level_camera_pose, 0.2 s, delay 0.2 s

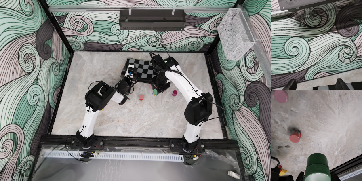R 109 814 425, -15 99 -6, 64 5 -77, 33. L -52 818 622, 14 -24 96, 97 23 -8, 52. Camera 995, -2 89 46, 100 2 0
R527704356485599494564505423033 L487705405514476596597523492052

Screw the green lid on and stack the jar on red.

R506717364501600498583499445000 L466703414498476597597524508052
